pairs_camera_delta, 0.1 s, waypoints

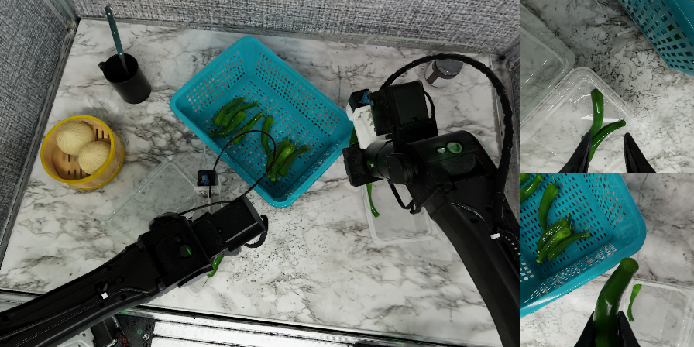R 182 -27 626, -11 -5 99, 96 -26 9, 17. L -81 108 657, 5 -3 100, 100 -6 -6, 31. Camera 756, 0 -29 -96

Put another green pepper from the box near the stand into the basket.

R: position x=-59 y=-28 z=+19 rotation rx=-2.9 ry=+4.7 rz=+25.9 grip=-1 | L: position x=+0 y=+10 z=+31 rotation rx=-3.5 ry=-5.1 rz=+1.0 grip=-9
